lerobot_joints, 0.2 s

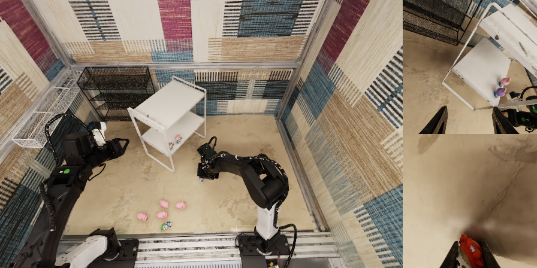R joints 34 108 63 -26 -6 38, 318 -72 18, 19 27 -94, -4 -96 -28, 27. L joints 0 58 59 -31 20 -21, 330 254 299, 81 -32 -48, -7 -88 47, 52. Camera -117 -60 898, 63 -1 -78, -3 -100 -1
{"right_j1.pos": 33.8, "right_j2.pos": 107.8, "right_j3.pos": 62.7, "right_j4.pos": -26.0, "right_j5.pos": -6.5, "right_j6.pos": 38.1, "right_grip.pos": 28, "left_j1.pos": 0.5, "left_j2.pos": 58.1, "left_j3.pos": 59.4, "left_j4.pos": -31.2, "left_j5.pos": 19.6, "left_j6.pos": -20.8, "left_grip.pos": 55}

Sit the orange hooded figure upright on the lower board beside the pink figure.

{"right_j1.pos": 33.8, "right_j2.pos": 107.5, "right_j3.pos": 62.8, "right_j4.pos": -26.1, "right_j5.pos": -6.8, "right_j6.pos": 38.2, "right_grip.pos": 20, "left_j1.pos": 0.5, "left_j2.pos": 58.1, "left_j3.pos": 59.4, "left_j4.pos": -31.2, "left_j5.pos": 19.6, "left_j6.pos": -20.8, "left_grip.pos": 57}
